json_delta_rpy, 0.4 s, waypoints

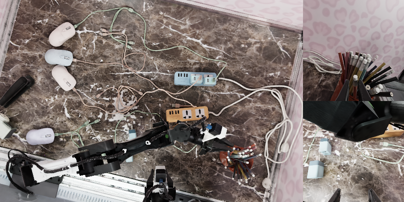R 113 -138 109, 67 17 -72, 25 -97 1, 44. L 260 -343 154, -10 -99 9, -91 12 41, 16. Camera 305 -52 1169, 4 0 -100, 24 -97 1

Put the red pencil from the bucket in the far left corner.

{"right": {"position": {"x": 0.4, "y": -0.7, "z": 0.1}, "rotation": {"roll": -0.4, "pitch": -0.1, "yaw": 0.3}, "grip": 0.47}, "left": {"position": {"x": -1.2, "y": -4.5, "z": -1.5}, "rotation": {"roll": 0.3, "pitch": 0.0, "yaw": 0.1}, "grip": 0.16}}
